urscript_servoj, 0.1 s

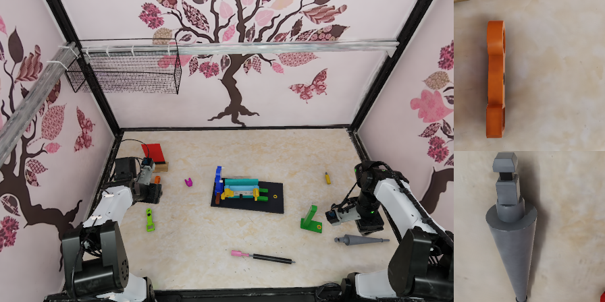R joints -11 81 59 -71 12 -101, 206 -381 102, -9 -20 -98, 100 -1 -9, 58. L joints 9 87 54 -29 13 17, 356 330 86, 49 -13 -86, -18 -98 4, 60. Camera -126 64 894, 64 -1 -77, -3 -100 0
servoj([-0.1987, 1.4185, 1.0275, -1.2343, 0.2124, -1.7629]) # right
rq_move(90) # right
servoj([0.1654, 1.5144, 0.9406, -0.5113, 0.2185, 0.2973]) # left
rq_move(85) # left

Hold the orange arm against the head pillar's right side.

servoj([-0.1999, 1.4530, 0.9774, -1.2111, 0.1940, -1.7839]) # right
rq_move(89) # right
servoj([0.1660, 1.5529, 0.9152, -0.4439, 0.1795, 0.3066]) # left
rq_move(83) # left
